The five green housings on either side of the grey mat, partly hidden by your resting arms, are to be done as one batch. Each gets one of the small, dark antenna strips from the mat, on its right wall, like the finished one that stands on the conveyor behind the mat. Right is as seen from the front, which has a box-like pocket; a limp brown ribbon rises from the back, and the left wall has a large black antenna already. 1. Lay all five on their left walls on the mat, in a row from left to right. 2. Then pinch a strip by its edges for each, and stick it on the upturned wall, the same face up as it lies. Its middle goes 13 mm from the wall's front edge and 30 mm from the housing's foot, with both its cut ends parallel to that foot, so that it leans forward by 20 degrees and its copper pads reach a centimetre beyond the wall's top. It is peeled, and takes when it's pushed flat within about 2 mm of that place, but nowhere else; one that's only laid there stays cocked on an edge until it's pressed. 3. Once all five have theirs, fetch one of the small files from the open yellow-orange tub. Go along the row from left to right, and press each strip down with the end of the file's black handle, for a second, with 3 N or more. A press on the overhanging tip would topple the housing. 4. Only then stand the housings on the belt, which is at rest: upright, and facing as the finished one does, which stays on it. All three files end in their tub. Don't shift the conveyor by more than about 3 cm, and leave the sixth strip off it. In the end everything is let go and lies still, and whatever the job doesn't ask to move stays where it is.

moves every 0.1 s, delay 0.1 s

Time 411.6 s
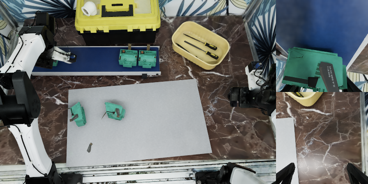C567 R593684327500590544600499501092 L400699375460589522492521403068

L500499498
L500499498
L500499498
L500499498
L500499498
L500499498
L500499498
L500498499
L500497500
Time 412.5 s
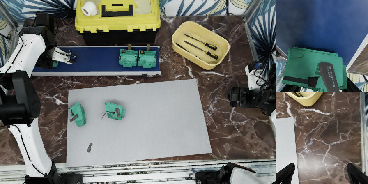C567 R593684327500590544600499501093 L401700374461589522492520402068

L500496500
L500496501
L499496501
L500497501
L500497503
L500498504502499501490
L500501504
L500503503
L499505502
L499507501
L500506501500499501526
L500504502501500501526
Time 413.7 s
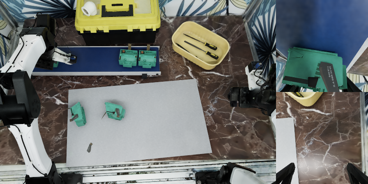C567 R593684327500590544600499501093 L400701374460589522492520402071

L500503502501500500518
L500504502
L501504500
L501504500
L501504499
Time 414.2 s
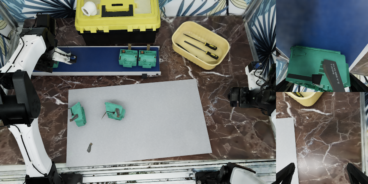C567 R593684327500590544600499501093 L400701375460589523492521403092

L501503500
L501502500
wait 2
L502496496498499500500
L505490492
L510482492498499499500
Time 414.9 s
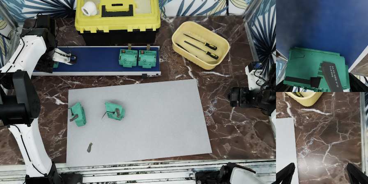C567 R593684327500590544600499501093 L400702374460589522492521403092

L513473493500499497500
L519467490502498492500
L523466485504498488500
L523474475503496482500
L522486468502495478500
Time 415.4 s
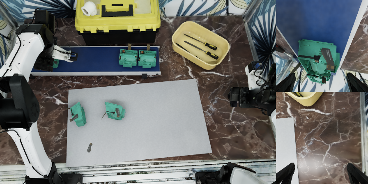C567 R593684327500590544600499501093 L404693372465590524495524403092

L521498462500495474500
L520503462499494473500
L517501464501494472500
L518498468502494471500
L520496469503494471500
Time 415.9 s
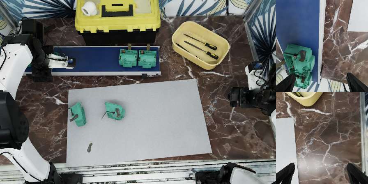C567 R593684327500590544600499501093 L411691356489597523508524403092

L521495471504494471500
L522496470504494471500
L522496470504495470500
L522495471504495470500
L522494471504495470500
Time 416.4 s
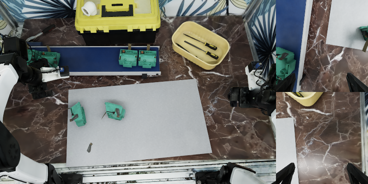C567 R593684327500590544600499501093 L416690340520594528525522406092

L522494471504496470500
L522493471504496470500
L522495471504496470500
L522496471505497470500
L521500470505497471500
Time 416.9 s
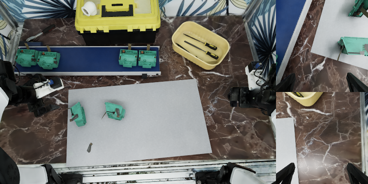C567 R593684327500590544600499501093 L422691326545582535540516410092

L519503470505497472500
L518507472505497473500
L516508475506498475500
L514506481506498479500
L512504487506499483500
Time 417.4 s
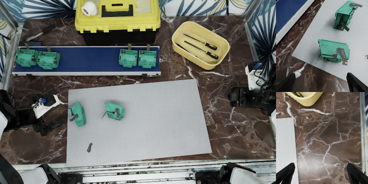C567 R593684327500590544600499501093 L426696314562568540549506413092

L511503491505499485500
L509502492504499487500
L508503493502499487500
L507502494502499489500
L507502494501499489500
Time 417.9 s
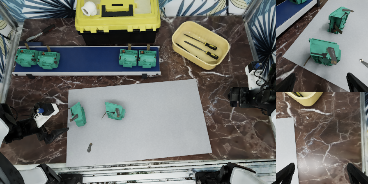C567 R593684327500590544600499501093 L428699310568559543552503414092

L506502494501499490500
L506502494501499490500
L506502495501499490500
L506499496501499491500
L505497498501499492500
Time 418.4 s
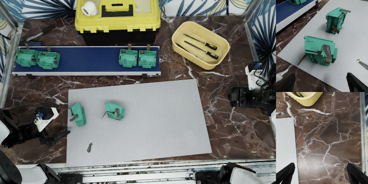C567 R593684327500590544600499501093 L429702307571555544552501415092

L504496500500499493500
L504496500500499493500
L504496500499499493500
L504496500500499494500
L504496499499499495500
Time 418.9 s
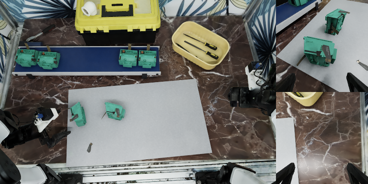C567 R593684327500590544600499501093 L430702307572553545553501415092

L503497499499499496500
L502498498499499497500
L502499498
L501500498
L501501498
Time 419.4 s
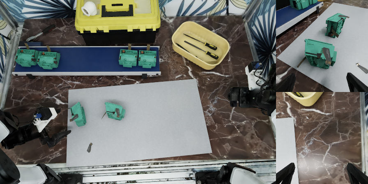C567 R593684327500590544600499501093 L430701308573550546554499416092

hold
hold
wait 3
L507508511501500501500
L513515521502499502500
L522518523502500502500
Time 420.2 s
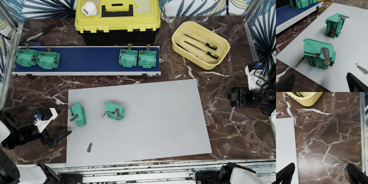C567 R593684327500590544600499501093 L432702307574550545553497416092

L522516524503500501500
L512508522504498501500
L506504520504498502495
L504502517504498502495
L505502512503499502491
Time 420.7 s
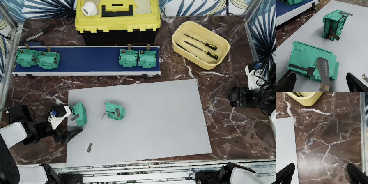C567 R593684327500590544600499501093 L440708311575550543552496414090

L503502510503499502494
L500501509503499502493
L499501508503500502500
L499501507503500502493
L500501507502500502495
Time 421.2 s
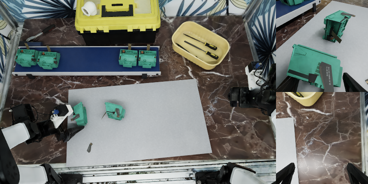C567 R593684327500590544600499501093 L441708312575549543552496415078

L500500506502500502493
L500500505
L499501504502500502494
L499501503
L499501502501500502487
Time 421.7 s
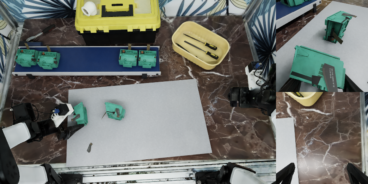C567 R593684327500590544600499501093 L442708313575549544552497415070

L499501501500500501487
L499501501500500501488
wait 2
L498486500
L498471500
L498471501
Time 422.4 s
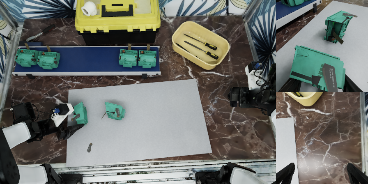C567 R593684327500590544600499501093 L441707314574550544552497415070

L500477500
L502491495498501497490
L503496495497501497490
L502494498
L502494499
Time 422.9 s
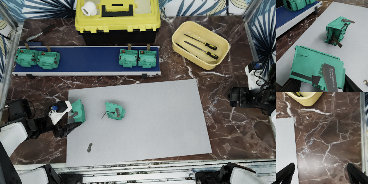C567 R593684327500590544600499501093 L441703314573552544552499415070

L501493500
L501494501
L501494501
L502495501
L502496501
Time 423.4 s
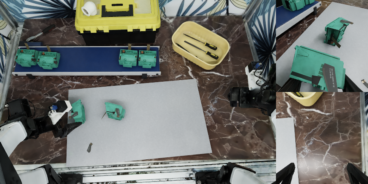C567 R593684327500590544600499501093 L441702314574552543551497414070

L501497501
L500498501
hold
hold
hold
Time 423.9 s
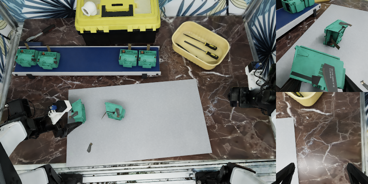C567 R593684327500590544600499501093 L441701314575550543551497414070

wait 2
L496496507498499508490
L491491514495499516490
L488487524495500524490
L486490528494500528490
L486499526492499529490
L484505525491498530490
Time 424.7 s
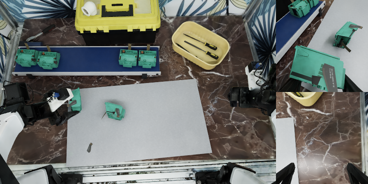C567 R593684327500590544600499501093 L439692324565563543547511412070

L482511525490497530490
L480512527491497531490
L479513528492497531490
L478512528493498532490
L478512528494498532490
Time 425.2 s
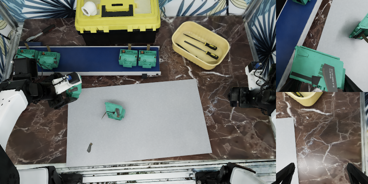C567 R593684327500590544600499501093 L436691337540584536538521410070

L477512529495499533490
L477511529495499533490
L476511530496499533490
L476509529496500534490
L475508529496500534490
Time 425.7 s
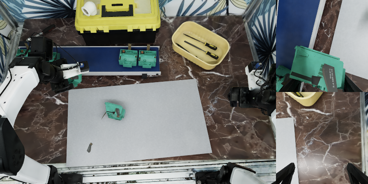C567 R593684327500590544600499501093 L432692350512594532527528408070

L476507530496500534490
L476507530497500534490
L477507530497500534490
L478506529497501533490
L480504520497500526490
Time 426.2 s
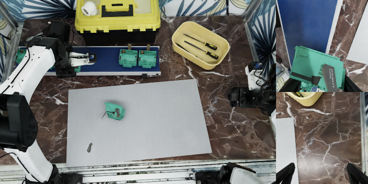C567 R593684327500590544600499501093 L430692362486594530515532406070

L481504517498499523490
L482504515498499522490
L485505517499500521490
L487506514499500519490
L487509509498499516490
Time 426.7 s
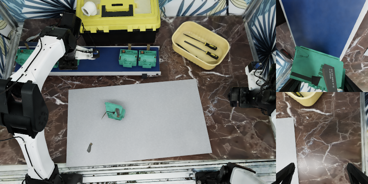C567 R593684327500590544600499501093 L427693371469590530506533406070

L487509507499499514490
L488510506499499513490
L489512505499499513490
L491512506499499513490
L491512508499499513490
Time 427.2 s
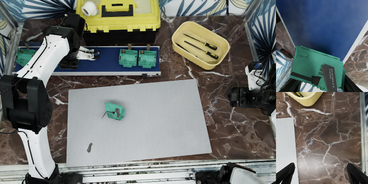C567 R593684327500590544600499501093 L426695373462588528503531405070

L491508507500499511490
L491505505500499510490
L491503503500499509490
L491503503500498509490
L491503502500498508490
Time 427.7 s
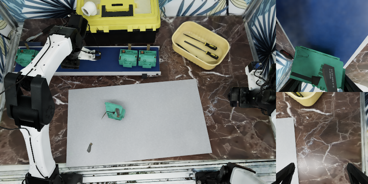C567 R593684327500590544600499501093 L426696374460587528501531405070

L491505502500498508490
L492505501500499507490
L494502500500499506490
L495500500501499504490
L497500500
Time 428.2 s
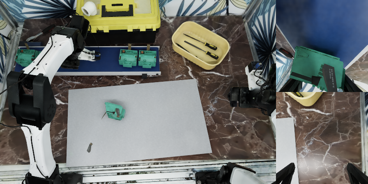C567 R593684327500590544600499501093 L424697374455585527500531405070

hold
hold
L500502499
L501502499
hold
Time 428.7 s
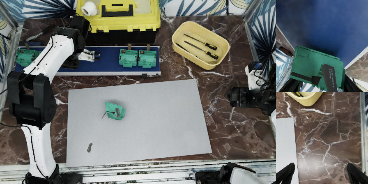C567 R593684327500590544600499501093 L423698374453584527500531405070

hold
hold
L501502500
L501505501
L501507501
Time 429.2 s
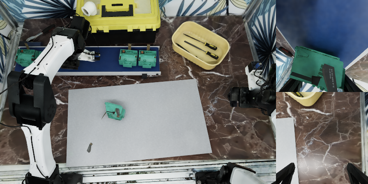C567 R593684327500590544600499501093 L423698374453584528500531405070

L501508501
L501508500
L501508499
L501506500499500499524
L501504500499500499524
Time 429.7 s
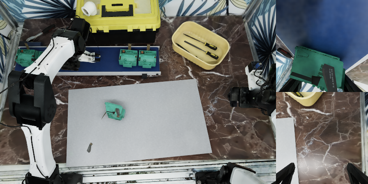C567 R593684327500590544600499501093 L423700374453584528500531405075

L501503501499500499518
L501503500
L501503500
L501503500
L501503500
L501502501
hold
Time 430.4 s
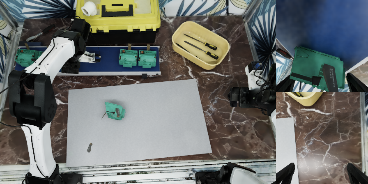C567 R593684327500590544600499501093 L423701374453584527500531405092

hold
hold
hold
hold
hold
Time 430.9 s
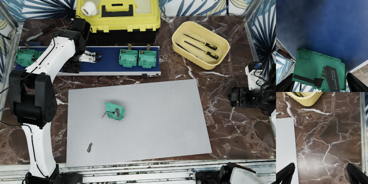C567 R593684327500590544600499501093 L424701375454585528501531405092

L501495495
L503490491498499501500
L508481490500499500500
L513473490501498499500
L523466488506497494500
L529460483510495490500
L533462475513493485500
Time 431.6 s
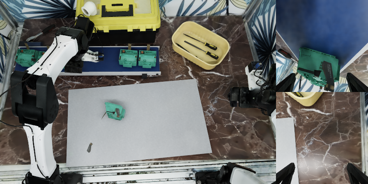C567 R593684327500590544600499501093 L429697373456585527503532405092

L534466468515491482500
L524478476511492486500
L525484479513491485500
L527487479515490483500
L521490481512493486500
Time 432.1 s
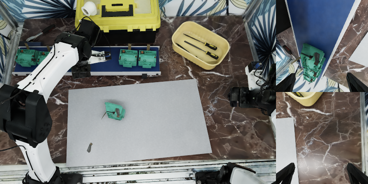C567 R593684327500590544600499501093 L439689363466588534517541411092

L526483481514493483500
L528480484517491481500
L531484475518490479500
L534484473519489477500
L533484475520488476500
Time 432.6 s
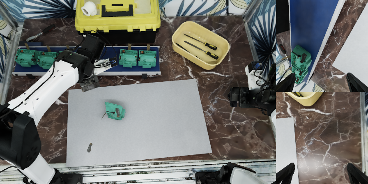C567 R593684327500590544600499501093 L449688351478588543533548419092

L531484478520487475500
L529485479520487475500
L528486479520487475500
L525485480521487475500
L523484482521486475500
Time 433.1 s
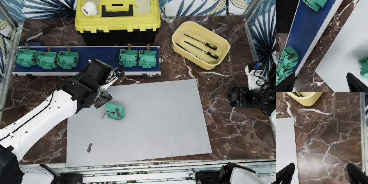C567 R593684327500590544600499501093 L461687338493582557554551433092

L520483483522485475500
L518482484522485475500
L515482485522485474500
L513481486522484473500
L511482487522484472500
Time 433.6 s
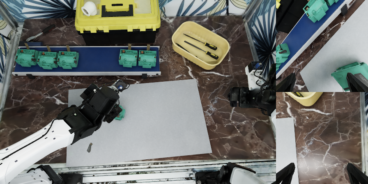C567 R593684327500590544600499501093 L470687326505569573575546452092

L511483486522484472500
L508485487522484471500
L507486487522484470500
L505491486522483469500
L505494485522484468500
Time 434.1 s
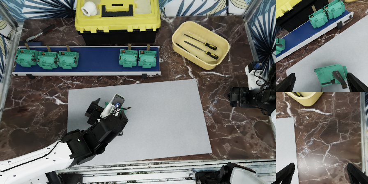C567 R593684327500590544600499501093 L474689318511553584588534467092

L503503484520484470500
L500510484518485472500
L498511487516486474500
L497507490515487476500
L497501494514488477500
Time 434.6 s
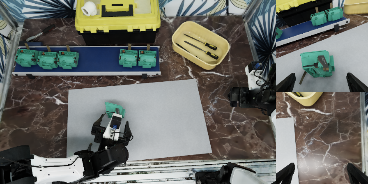C567 R593684327500590544600499501093 L477700309511536593596520480092

L497497496512490480500
L495495497510492483500
L495494497508493486500
L494495497507494489500
L494497497506495491500
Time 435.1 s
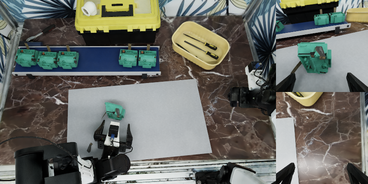C567 R593684327500590544600499501093 L478705307510526596599509488092

L493498497505495493500
L493499497505495494500
L493498497505495494500
L493498498504496495500
L494494499504496495500
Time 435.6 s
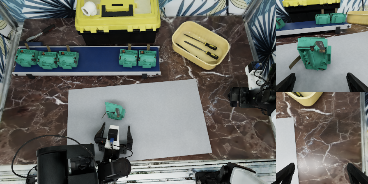C567 R593684327500590544600499501093 L478708306509523597599506490092

L494491500504497495500
L494492500503497496500
L494493500503497498500
L493494499503497499500
L494494499502498499500
